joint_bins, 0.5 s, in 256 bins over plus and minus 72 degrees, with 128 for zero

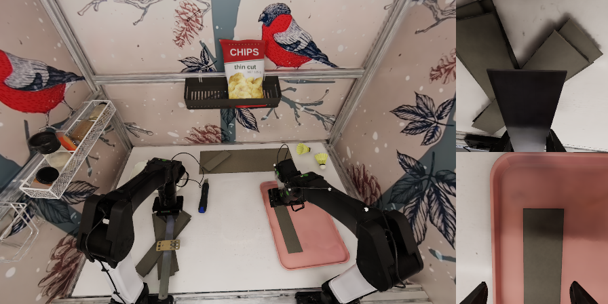R joints 20 92 64 -44 4 13, 335 -199 85, 31 4 -95, 10 -99 -1, 69. L joints -14 106 81 -81 0 -19, 265 236 86, -27 7 -96, 7 -99 -9, 27. Camera -62 18 811, 68 -1 -73, -2 -100 -1

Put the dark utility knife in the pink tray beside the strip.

163 153 150 140 152 163 198 146 129 129 128 128 128 38
